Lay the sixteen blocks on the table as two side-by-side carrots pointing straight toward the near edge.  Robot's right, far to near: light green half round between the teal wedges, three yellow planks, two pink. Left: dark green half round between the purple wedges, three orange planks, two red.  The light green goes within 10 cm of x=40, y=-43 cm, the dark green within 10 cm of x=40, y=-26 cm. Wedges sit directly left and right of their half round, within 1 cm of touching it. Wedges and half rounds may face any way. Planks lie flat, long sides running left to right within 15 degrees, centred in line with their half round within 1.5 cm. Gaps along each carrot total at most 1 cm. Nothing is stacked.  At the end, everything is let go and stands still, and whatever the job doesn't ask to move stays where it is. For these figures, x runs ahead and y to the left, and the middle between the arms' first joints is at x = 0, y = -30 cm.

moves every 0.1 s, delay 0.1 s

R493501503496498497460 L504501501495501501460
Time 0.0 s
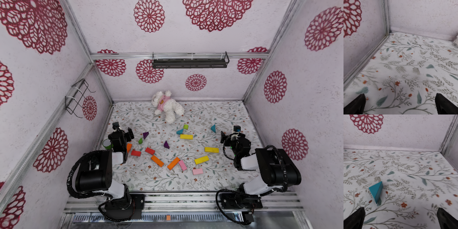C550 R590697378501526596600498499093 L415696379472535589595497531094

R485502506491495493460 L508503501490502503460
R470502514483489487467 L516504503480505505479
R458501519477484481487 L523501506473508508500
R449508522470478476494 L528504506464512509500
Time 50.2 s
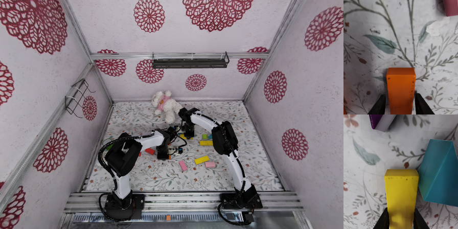C550 R527721380500600501509499600029 L485719346500600498502498400041

R500500499500500500494
R500500499499500500494
R500485499499500500504 L500484501
R500470499 L500469501
R499451500502500502500 L500450501
R499438500505500503500 L500436500
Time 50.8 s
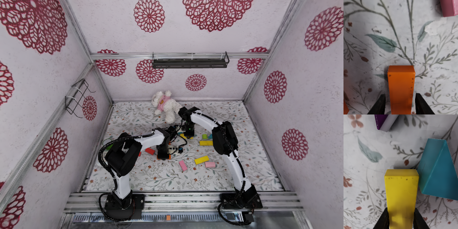C550 R527718380500600501509499600029 L485717346499600498502498400041

R506446493503500503500 L488445499501495500500
R512450489503500502500 L476462497499489501500
R521460483503498502500 L453483497497477502500
R531473476501498501500 L439494503497467502500
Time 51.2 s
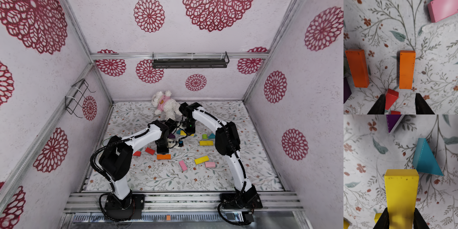C550 R528708379499600502510498600029 L484703348501600500508500400041

R539484471501496501500 L426498506498458501500
R540487474502495502500 L422499508499454500500
R539487476504494503500 L421498511501451500500
R537485479505493503500 L422498512502450500500
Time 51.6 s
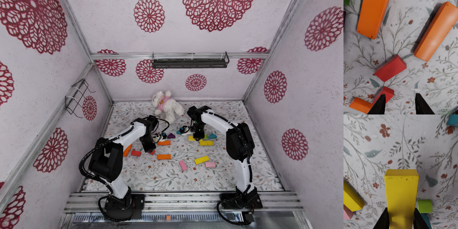C550 R542707367502600497509503600029 L459703351500600496550497413041

R536488478505493503500 L423497514502450500500
R536491477505492503500 L423497515503450501500
R532495480504493503500 L434498513502457501500
R526496485504493503500 L447499514502464501500
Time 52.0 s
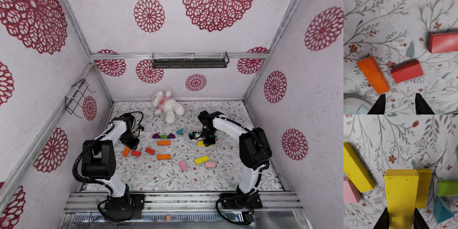C550 R555707357502600496506504600029 L433704354502600497588497452041

R513494496505494503500 L469498512502479501500
R504492501505495503500 L486497508502489501500
R498490505505496503500 L495495505502496501500
R498489504504497502500 L497495504502498501500
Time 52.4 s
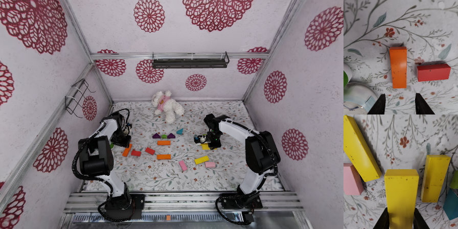C550 R561708354502600497502503600029 L423705355503600497597497474041

R499489502504498502500 L498495504
R499489502503498502500 L498495505
R499490501503498502500 L498496504
R499494501 L498497502
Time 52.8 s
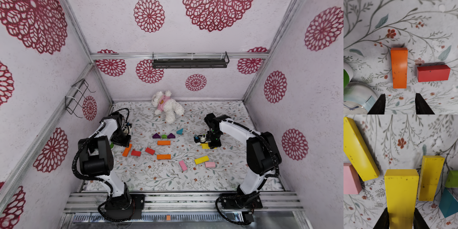C550 R560707354501600500501500600029 L423704356502600498597497475041

R500498500
hold
hold
hold
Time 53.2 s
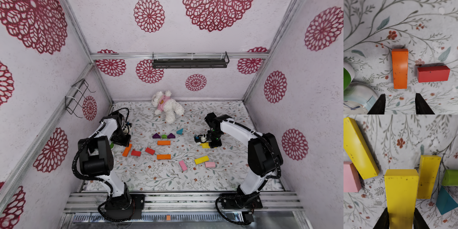C550 R560706355500600501500499600029 L422704357502600499597497476041

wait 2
R499513500 L500512501
R499525501499502500500 L500526502
R499536500 L500538501
R499542502 L500546498
R498538503 L500540499
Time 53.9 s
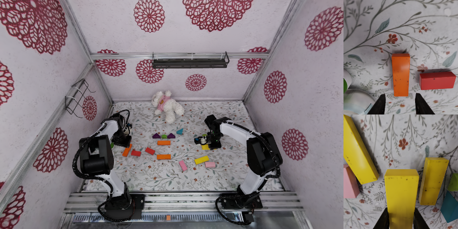C550 R561711354500600500500500600029 L422710357502600500597498475041

R497531505 L500532501
R497519506 L500520502
R497513505 L500513500
R498510502 L500509498
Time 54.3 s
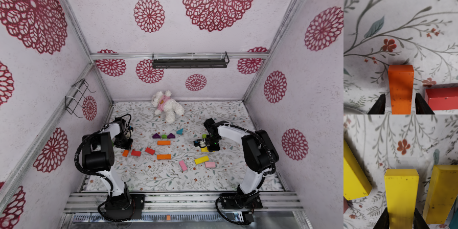C550 R560718354499600501500499600029 L422717358502600500597498475041

R499510499 L500509495
R500510498 L501509494
R500510497 L501509493
R500508497 L501508494
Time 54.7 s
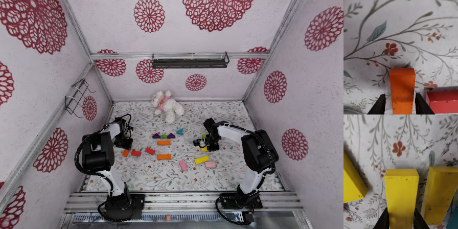C550 R560719355499600502500498600029 L422718358502600501597499475041

R500505498 L500505495
R499501500500500500514 L500502498500500501480
R500500500500500500514 L500501499500500501480
R500500500500500500509 L500500500500500501489
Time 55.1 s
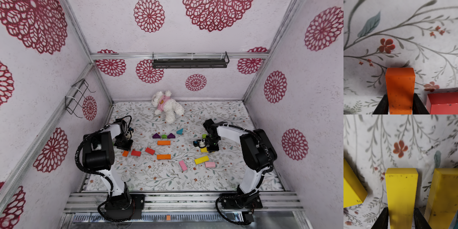C550 R560720355500600500501500600037 L422720357502600499597498475030

L499499500500499500494
L499499500500499500494
L500499500500500500494
R500485500 L500484500500500500504
R500470500 L500469500
R500451500 L500450500
R499434502 L500434503
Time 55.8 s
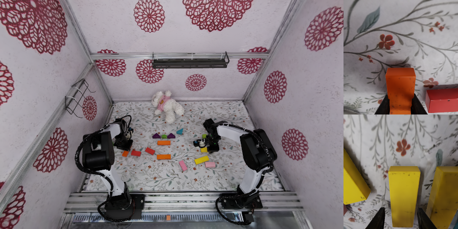C550 R560718354500600498501502600042 L422717356502600497597498476028

R497444497502498500512 L509444501502505500500
R495463489500497500512 L520463494500511500500
R492485478498494499507 L541484489497524499500
R486494475498491499500 L555493490497534499500
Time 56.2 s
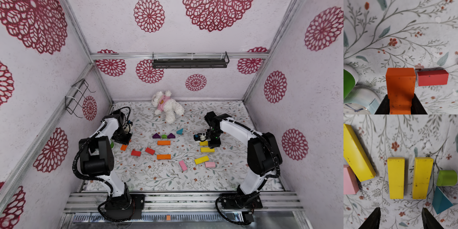C550 R559705356499600501501499600053 L425703359500600501596500471028

R479495473500489500500 L568495494498543499500
R477494473501488500500 L574496494499548499500
R475494474501488501500 L577497495500551499500
R474495475502488501500 L577497498500552499500
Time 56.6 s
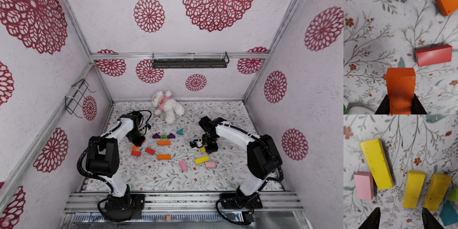C550 R552706347501600498488502599054 L447703358500600499574499433028

R475495475502489501500 L577498501500553499500
R474495476503489502500 L578498503500553499500
R478495481503491502500 L566498501500546499500
R481495485503493502500 L554498500500539499500
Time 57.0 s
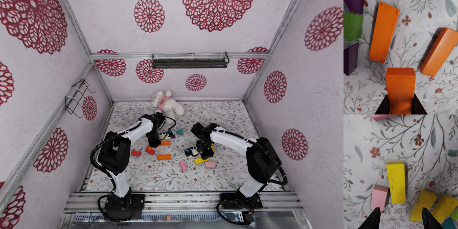C550 R544707338502600498475503597054 L474704358499600499528500404028

R488494493503496502500 L530497499499525499500
R494494497503498502500 L513496500499514499500
R498493500503500502500 L503495500498506499500
R499493501502500502500 L502495500498504499500
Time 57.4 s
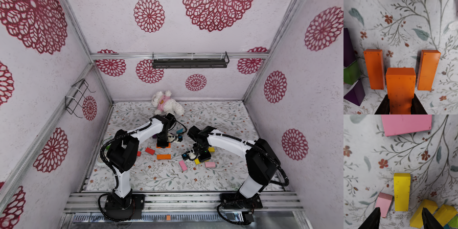C550 R541707335502600498470502595054 L484705358498600500503500400028

R499492501502500502500 L502495500499503499500
R498492501503499502500 L502496500
R499493501502499502500 L502497500
R499495501 L502498499
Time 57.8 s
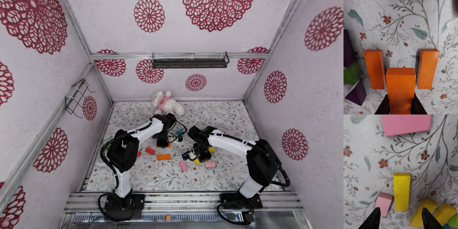C550 R541706335501600499470501596054 L484704358498600500501500400028

L502498500
L501500499
hold
hold
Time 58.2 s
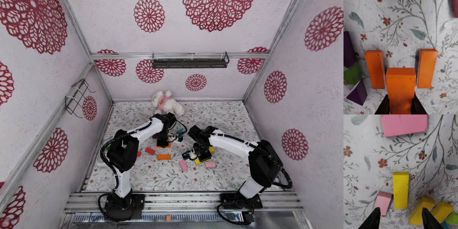C550 R541705336500600500470500595054 L485704358499600499500499400028

hold
hold
R499514500 L499514501500499500500
R498527500 L500527501500498500500
R499539499 L499539501
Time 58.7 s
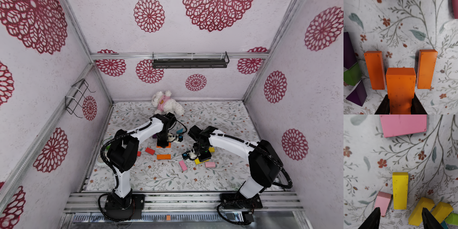C550 R541706336499600501470499595054 L485705358499600499500499400028

R498546500 L499544501
R496539502 L501535503
R495531504 L503526506503498498500
R495519504 L503514506503498498500
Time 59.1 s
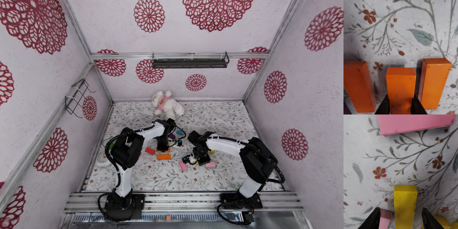C550 R541718335501600499470501595054 L484717357498600496500496400028

R496512502 L502508505502498498500
R498508500 L501505502
R500508498 L500505500
R501508497 L499505499
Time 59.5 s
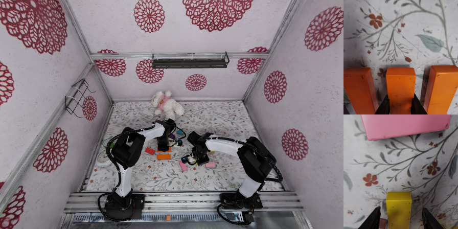C550 R540719336499600501470498595054 L485718358499600498500498400028

R501508497 L499505499
R501507497 L499504499
R501505498 L499502499
R501502499500500500468 L499501500500499500514
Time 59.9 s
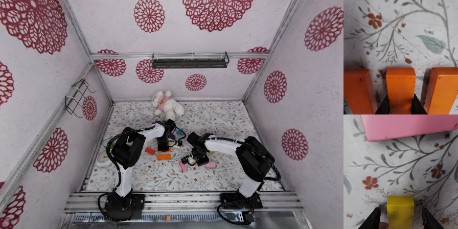C550 R540721336500600500469500595054 L485719358500600498501498400028

R500500500500500500468 L499501499500500500514
R500500500500500500483 L500500500500500500509
R500499500500500500494
R500499500500500500494
